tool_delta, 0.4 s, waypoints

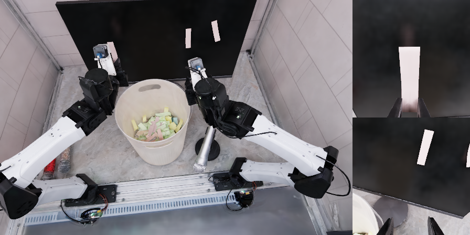R 52 520 461, -23 23 94, 95 -15 27, 39. L -218 494 514, -1 7 100, 100 -1 1, 17. Camera 881, -2 86 51, 100 2 0

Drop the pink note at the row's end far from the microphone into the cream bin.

R531611567480516488501 L458556390476478508484
